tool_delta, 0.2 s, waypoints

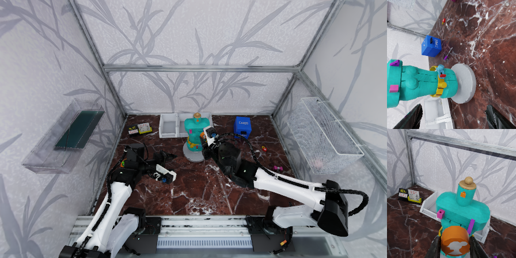R 55 569 418, -44 16 88, 88 -11 46, 29. L -92 669 342, 79 47 39, -19 80 -57, 66. Camera 887, 1 77 63, 100 -1 0

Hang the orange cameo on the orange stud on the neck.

R511504527470500513489 L470530477488478476501
